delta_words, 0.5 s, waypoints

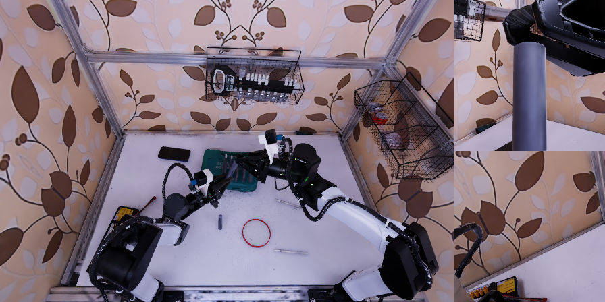R 58 578 441, -96 2 29, 28 34 90, 14. L 19 655 422, 81 -26 53, 55 0 -84, 13. Camera 909, 2 77 63, 100 -3 0

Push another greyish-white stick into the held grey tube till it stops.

R right 19 down 3 near 9 tipright 3 close 1 L close 13
